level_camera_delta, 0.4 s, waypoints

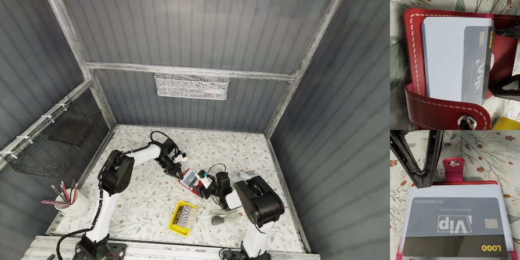R 40 824 402, -72 47 52, 59 0 81, 60. L -55 812 429, 63 71 -32, 59 -70 -40, 6. Camera 843, 2 71 70, 100 -3 0

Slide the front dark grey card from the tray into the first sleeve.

R500500500500500500499 L499513499500500500501
